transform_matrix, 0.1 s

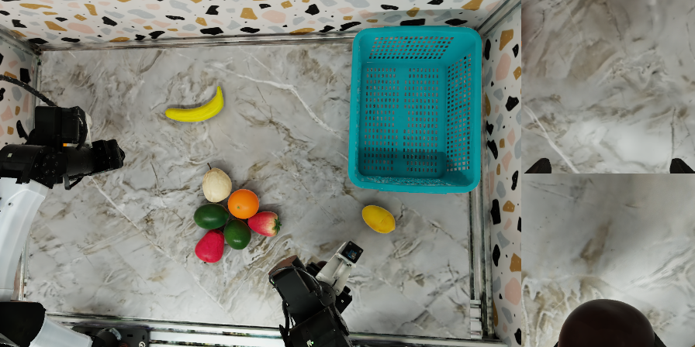R 201 -214 104, 18 -14 -97, -57 -82 1, 46. L 448 293 93, 14 8 -99, 27 -96 -4, 80. Camera 361 -167 854, 7 12 -99, 1 -99 -12
right matrix: 0.801 -0.571 0.179 0.201 -0.554 -0.821 -0.141 -0.214 0.227 0.014 -0.974 0.104; gripper: 0.046
left matrix: 0.954 0.269 0.136 0.448 0.260 -0.962 0.078 0.293 0.152 -0.039 -0.988 0.093; gripper: 0.080

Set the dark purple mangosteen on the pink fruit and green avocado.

right matrix: 0.812 -0.540 0.220 0.219 -0.521 -0.842 -0.144 -0.177 0.263 0.002 -0.965 0.116; gripper: 0.035
left matrix: 0.967 0.209 0.147 0.460 0.203 -0.978 0.055 0.331 0.156 -0.023 -0.988 0.096; gripper: 0.081
